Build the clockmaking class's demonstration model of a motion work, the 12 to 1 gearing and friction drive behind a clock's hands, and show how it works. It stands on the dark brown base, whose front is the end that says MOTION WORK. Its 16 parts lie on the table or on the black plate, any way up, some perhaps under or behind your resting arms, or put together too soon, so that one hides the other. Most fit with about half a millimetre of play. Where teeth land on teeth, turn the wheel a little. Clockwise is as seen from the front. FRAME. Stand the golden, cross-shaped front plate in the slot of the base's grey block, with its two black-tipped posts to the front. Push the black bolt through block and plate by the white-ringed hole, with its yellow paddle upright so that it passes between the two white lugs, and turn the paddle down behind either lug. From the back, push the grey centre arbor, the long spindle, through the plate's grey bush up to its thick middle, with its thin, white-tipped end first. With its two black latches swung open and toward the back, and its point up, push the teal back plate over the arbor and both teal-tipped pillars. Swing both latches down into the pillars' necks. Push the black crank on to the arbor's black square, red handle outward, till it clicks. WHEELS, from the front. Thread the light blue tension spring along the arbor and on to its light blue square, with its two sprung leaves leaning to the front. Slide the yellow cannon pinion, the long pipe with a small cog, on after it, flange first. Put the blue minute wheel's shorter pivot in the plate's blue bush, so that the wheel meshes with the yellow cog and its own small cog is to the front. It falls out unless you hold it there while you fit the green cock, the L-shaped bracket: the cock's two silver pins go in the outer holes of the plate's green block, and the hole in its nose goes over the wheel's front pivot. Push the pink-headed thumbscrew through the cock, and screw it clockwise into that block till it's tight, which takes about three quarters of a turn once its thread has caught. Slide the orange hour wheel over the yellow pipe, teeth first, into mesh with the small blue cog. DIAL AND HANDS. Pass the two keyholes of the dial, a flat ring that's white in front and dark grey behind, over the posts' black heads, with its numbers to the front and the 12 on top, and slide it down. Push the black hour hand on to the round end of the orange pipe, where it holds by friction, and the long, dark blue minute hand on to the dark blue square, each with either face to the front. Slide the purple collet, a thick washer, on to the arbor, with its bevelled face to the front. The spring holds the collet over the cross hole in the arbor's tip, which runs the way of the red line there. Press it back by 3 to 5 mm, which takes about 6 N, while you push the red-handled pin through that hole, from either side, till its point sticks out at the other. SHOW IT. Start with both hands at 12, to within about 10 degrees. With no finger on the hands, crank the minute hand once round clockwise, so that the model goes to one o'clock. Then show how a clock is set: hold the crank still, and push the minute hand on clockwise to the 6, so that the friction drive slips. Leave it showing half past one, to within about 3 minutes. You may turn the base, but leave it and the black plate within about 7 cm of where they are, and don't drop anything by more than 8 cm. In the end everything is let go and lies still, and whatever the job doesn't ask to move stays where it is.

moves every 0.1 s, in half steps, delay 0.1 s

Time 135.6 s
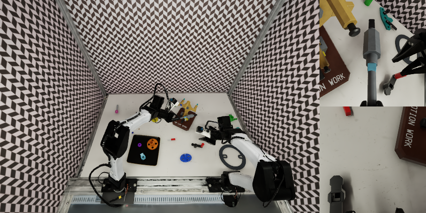C551 R563695351443574535523474594037 L531674367586551503536445424008

R490444551557478512500 L512496477479484548492
R491446547557478510500 L487526483480486535492
R495446540557478508500 L471548486482490525492
R496448534557480506500 L472544498487492517492
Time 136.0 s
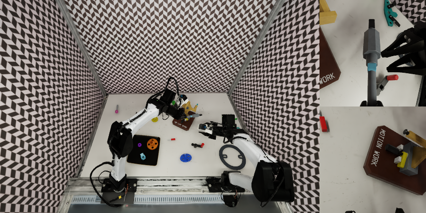C551 R563686359436560548517451585037 L535669363576565503547448429008

R496464522542484503500 L480528503493494511492
R495466516540486501500 L486518505496496506492
R495468516536486501500 L488516505
R497470514536488499500 L494512502
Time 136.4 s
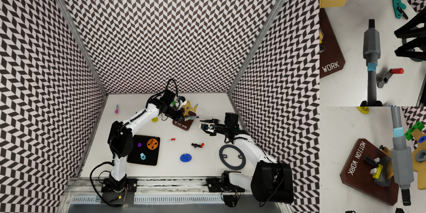C551 R563680363431549554512435575037 L533671363573568503551448431008

R497480510526492500500 L498510500
R493490509520494501500 L500506498
R489498509516496501500
R487502511514496499500
